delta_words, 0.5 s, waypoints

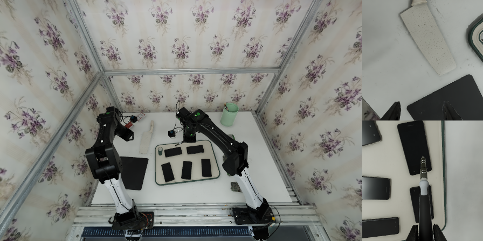R 27 730 496, -14 98 17, -4 -18 98, 16. L -330 752 536, 17 96 24, 83 -1 -56, 46. Camera 899, -1 75 67, 100 1 0

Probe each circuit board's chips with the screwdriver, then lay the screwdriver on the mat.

R left 77 down 2 near 26 cw 4 tipleft 12 close 16 L right 0 tipaway 0 close 1
